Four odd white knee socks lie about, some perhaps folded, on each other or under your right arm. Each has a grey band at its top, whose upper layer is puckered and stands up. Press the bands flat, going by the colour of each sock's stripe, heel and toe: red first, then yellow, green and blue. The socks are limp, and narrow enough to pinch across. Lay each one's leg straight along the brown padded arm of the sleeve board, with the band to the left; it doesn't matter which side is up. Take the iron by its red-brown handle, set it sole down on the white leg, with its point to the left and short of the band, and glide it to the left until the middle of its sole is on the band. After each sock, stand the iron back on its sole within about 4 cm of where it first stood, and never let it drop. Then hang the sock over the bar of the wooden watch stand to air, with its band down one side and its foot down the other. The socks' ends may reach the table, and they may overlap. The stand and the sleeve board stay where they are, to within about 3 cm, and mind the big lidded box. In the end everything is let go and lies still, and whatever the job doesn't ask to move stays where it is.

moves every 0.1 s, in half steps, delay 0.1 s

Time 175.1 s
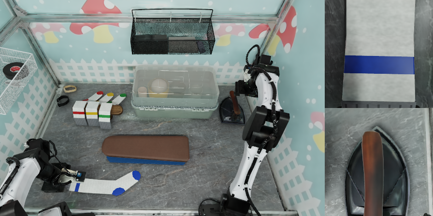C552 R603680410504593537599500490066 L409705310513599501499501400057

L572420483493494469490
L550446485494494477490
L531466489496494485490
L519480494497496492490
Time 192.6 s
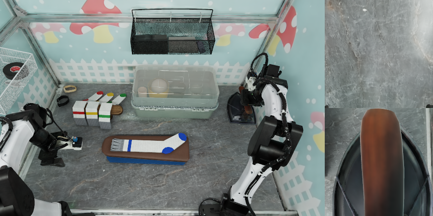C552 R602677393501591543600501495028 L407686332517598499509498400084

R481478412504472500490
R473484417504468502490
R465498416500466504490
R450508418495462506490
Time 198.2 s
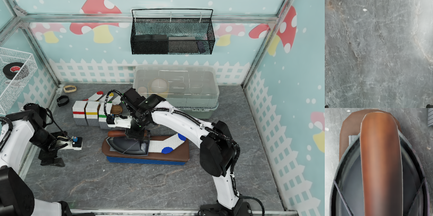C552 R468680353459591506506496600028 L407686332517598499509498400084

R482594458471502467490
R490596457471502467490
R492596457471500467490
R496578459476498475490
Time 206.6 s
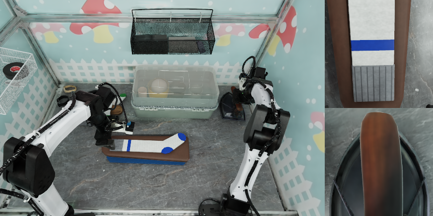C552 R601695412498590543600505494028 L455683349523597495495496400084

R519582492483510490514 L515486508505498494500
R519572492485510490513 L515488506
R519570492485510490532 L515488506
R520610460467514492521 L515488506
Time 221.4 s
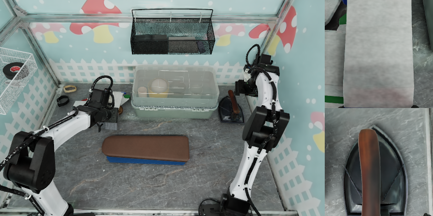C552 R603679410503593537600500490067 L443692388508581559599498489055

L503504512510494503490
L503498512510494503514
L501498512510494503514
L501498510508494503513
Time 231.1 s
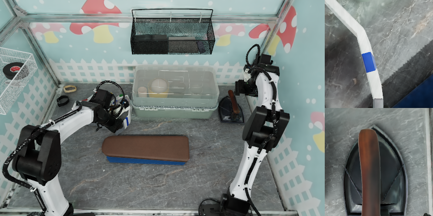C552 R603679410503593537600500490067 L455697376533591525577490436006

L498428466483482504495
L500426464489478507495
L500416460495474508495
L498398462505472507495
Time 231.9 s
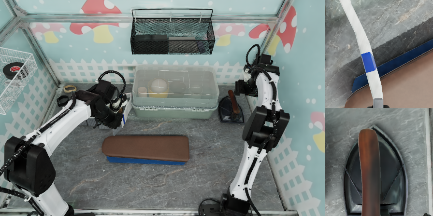C552 R603679410503593537600500490067 L456680365522595523588491454006

L485450454504478504495
L485462466502482504495
L485468468502486504495
L487472470502488504495
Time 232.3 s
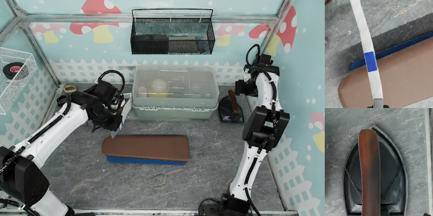C552 R603679410503593537600500490067 L456674359518595525592493462006

L489470473502490502495
L489470473504492502495
L489470475504492502495
L490474479504494502495
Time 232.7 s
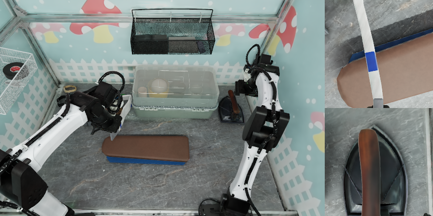C552 R603679410503593537600500490067 L455673356515596525594494467006

L490476479504494502495
L490476481504494500495
L490478485504496500495
L489478487
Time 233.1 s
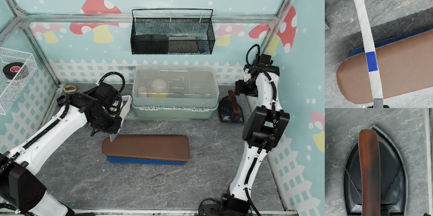C552 R603679410503593537600500490067 L455672354514596525595494469006

L491482489
L491482491
L491482491
L491482491
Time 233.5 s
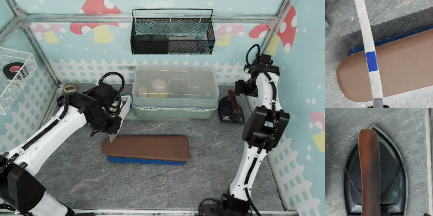C552 R603679410503593537600500490067 L455672354514596525595494470006

L493484493
L496490496
hold
hold
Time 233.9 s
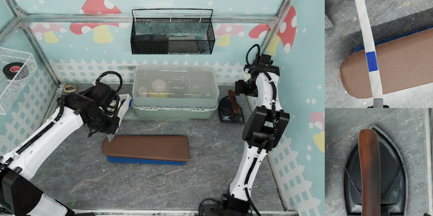C552 R603679410503593537600500490067 L454669353514595527595495470006

hold
hold
hold
hold
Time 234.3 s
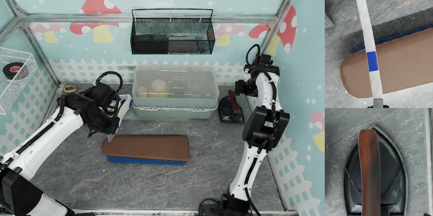C552 R603679410503593537600500490067 L454669353513595527595495470006

L502488484504500500495
L503474468506500501495
L504470442506502501495
L502470428508502501495
L499488417504502502495
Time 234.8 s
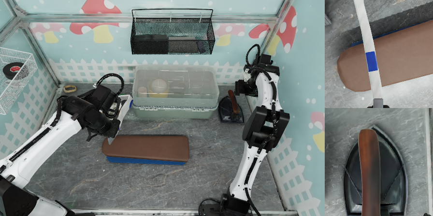C552 R603679410503593537600500490067 L456666347514595529594496467006

L499500415502502504495
L499508417499502506495
L498508419499502506495
L499508434500512504495
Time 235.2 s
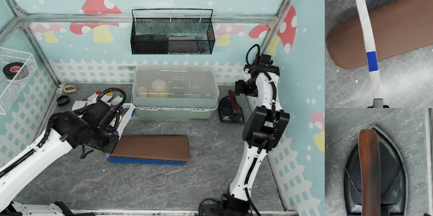C552 R603679410503593537600500490067 L457665331514594530592498462006

L497506447502520502495
L499506474502532502495
L503506490500544502495
L508504501500552502495
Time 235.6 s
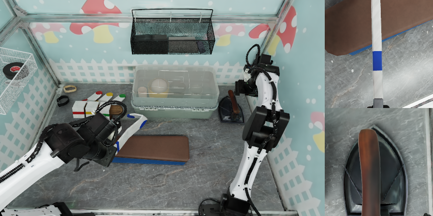C552 R603679410503593537600500490067 L457666324516594529588499453006

L510506505500556500495
L511506507500560500495
L513506507500562498495
L517506508500562498495
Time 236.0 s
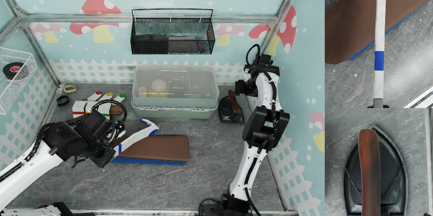C552 R603679410503593537600500490067 L457667324522595523572500431006

L519504508500564498495
L518504518500564496495
L517500528501564494495
L513496548501562492495
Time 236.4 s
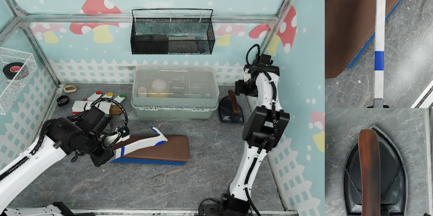C552 R603679410503593537600500490067 L458669326525596514551499414006

L511494564503562490495
L509496569503558490495
L507498567501552490495
L507498563501550490495
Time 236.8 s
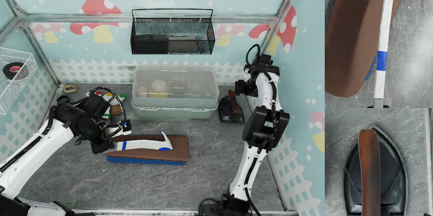C552 R603679410503593537600500490067 L457670336529595509532499405006

L507496563501546490495
L508496541499534490495
L506496535499530490495
L505496529497528492495
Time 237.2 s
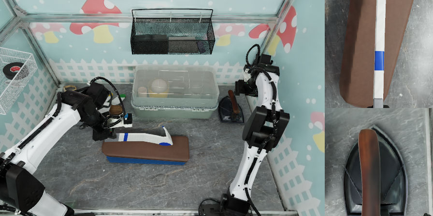C552 R603679410503593537600500490067 L457671346531595504514500401006

L504496535497526492495
L505498527497520492495
L504500519495518491495
L505496513495516491495
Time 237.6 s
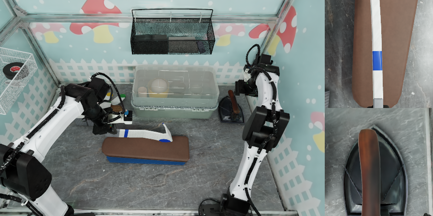C552 R603679410503593537600500490067 L457671351531595502506500400006

L504496517495514489495
L504498517495512489495
L502500516495512491495
L505498511495510491495
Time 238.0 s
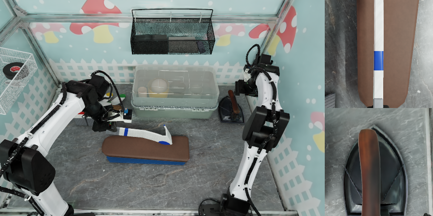C552 R603679410503593537600500490067 L457671353531595500500500400006

L505498509495508491495
L505498507495508491495
L505496507495506491495
L504498504493504491495
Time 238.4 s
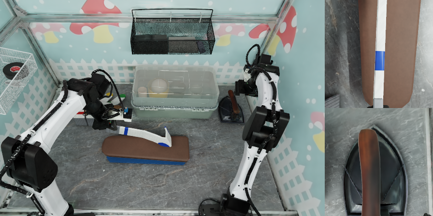C552 R603679410503593537600500490067 L457672355531595500497501400006

L504498500493504491495
L504498498493502491495
L506498499495502491495
L506498501495502491495
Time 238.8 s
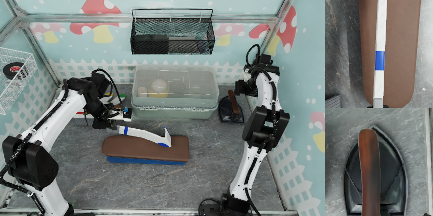C552 R603679410503593537600500490067 L457672355532595499496500400006

L506498501495502491495
L504498500497502494495
hold
hold
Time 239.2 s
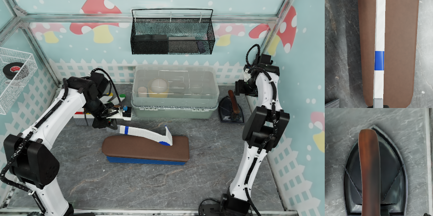C552 R603679410503593537600500490067 L457671355535594496495498400006

hold
hold
hold
hold
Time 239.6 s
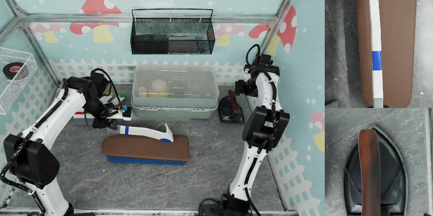C552 R603679410503593537600500490067 L457671355535593496495498400006

hold
hold
hold
hold
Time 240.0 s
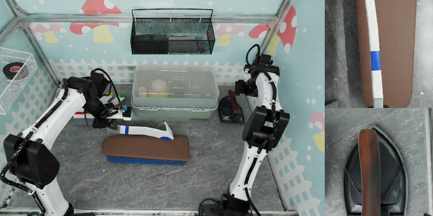C552 R603679410503593537600500490067 L457671355535593496495498400006

hold
L499514506
L499530512500500498495
L501546514501500494495
L501560514501500490495
L503564510501500486495
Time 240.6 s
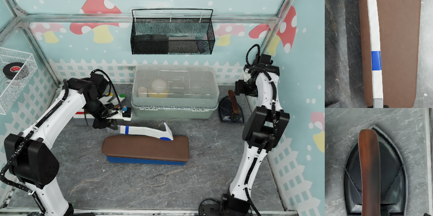C552 R603679410503593537600500490067 L457674356536593496495498400006

L505560509506502481495
L507554509508502477495
L507546509513502473495
L509538509521502474495
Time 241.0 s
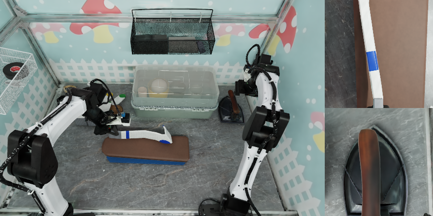C552 R603679410503593537600500490067 L456686356544590494496496400006

L508538505524504478495
L504524502537504488495
L502514500549502495495
L498508500556500500495
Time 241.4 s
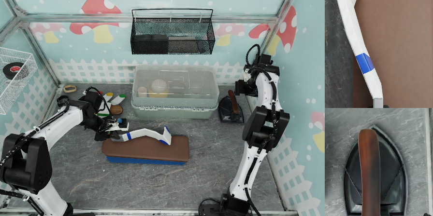C552 R603679410503593537600500490067 L457690355555584506496509401006

L498510500558500502495
L498512504558498502495
L498512504558498502495
L497514506558496504495
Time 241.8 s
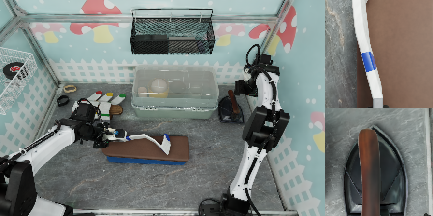C552 R603679410503593537600500490067 L457690352557578525496533406006

L495516506557494508495
L495518508557492508495
L491520511559490510495
L486520515559488510495
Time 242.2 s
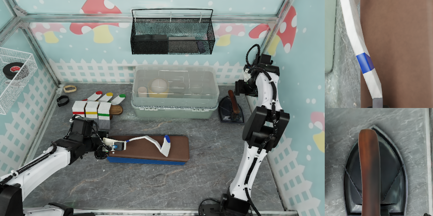C552 R603679410503593537600500490067 L458691349561567542495556417006

L482520516559486510495
L478518520555484510495
L474518519551482509495
L474514521535482508517
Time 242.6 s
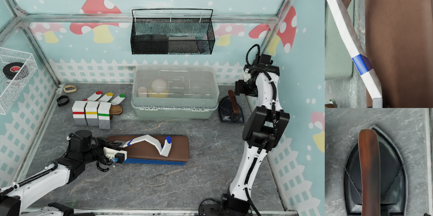C552 R603679410503593537600500490067 L460693347563553557495576435006

L476510520523482508517
L478508518513482507513
L487494513512488503500
L491494507510492501500
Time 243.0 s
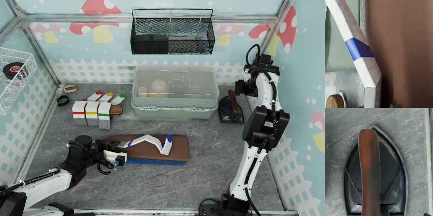C552 R603679410503593537600500490067 L457695349558550565495581442022

L491498505508494501500
L485490490502496500500
L476480475496498500500
L470470461490498501500
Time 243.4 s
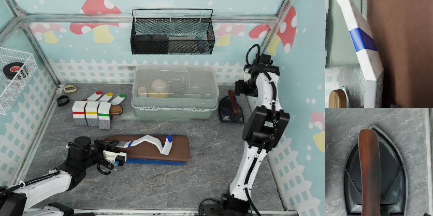C552 R603679410503593537600500490067 L456694349556548567496583444022

L463478450480500502500
L475492455463502508508
L485496466452500515508
L500494482446500520514
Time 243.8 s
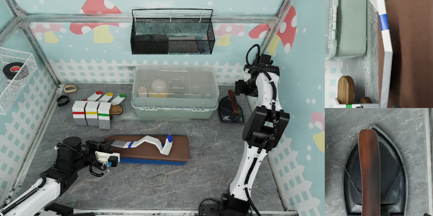C552 R603679410503593537600500490067 L451688345553552567497580441027

L503502488441496524510
L505512488437494526515
L503512488437490526510
L499506486437488524514
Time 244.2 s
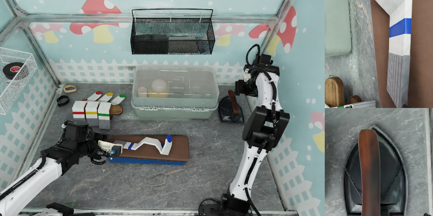C552 R603679410503593537600500490067 L452685348544574551489561421048

L499502488437486522510
L499500486436486519515
L500500482434486519510
L500498478434486517514
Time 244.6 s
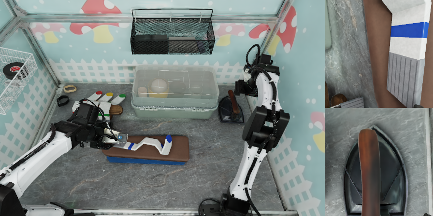C552 R603679410503593537600500490067 L454683352535587535488541409064

L501496474432486515509
L501494470434486513513
L501494468436486511508
L498496460451490507500
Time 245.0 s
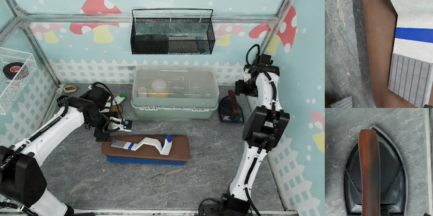C552 R603679410503593537600500490067 L455682356528595514492517402081

L495498453463492504500
L495498453474496501500
L500494464480496498500
L503492472484498498500
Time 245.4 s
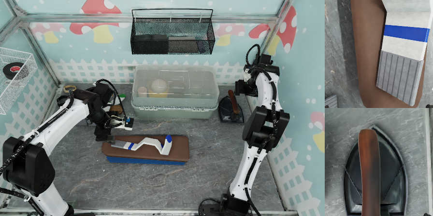C552 R603679410503593537600500490067 L455682354524597503494504400083

L505492476486498497500
L504494482488498497500
L501500486492498499500
L501502490
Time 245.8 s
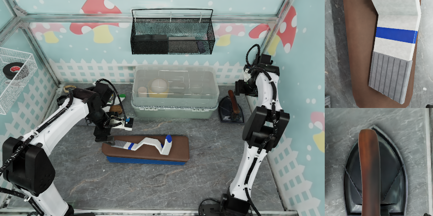C552 R603679410503593537600500490067 L455681351525597498495499400083

hold
hold
hold
hold
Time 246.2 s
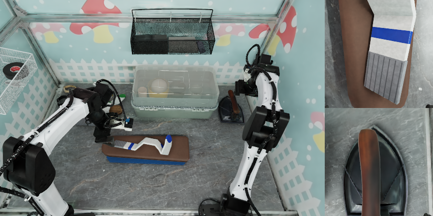C552 R603679410503593537600500490067 L455681351525597497496498400083

L511512511500504500500
L520524522500508500500
L531536531500510500500
L536538538504514498500
L536534540506514497500
L534532540508514497500
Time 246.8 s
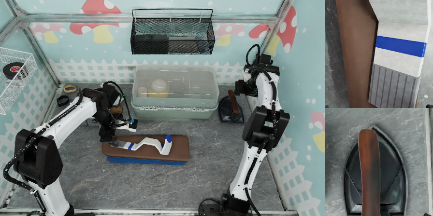C552 R603679410503593537600500490067 L458687354524597493493494400083

L525530531508512497500
L516530520508510497500
L509528511508508497500
L504534502504506498500
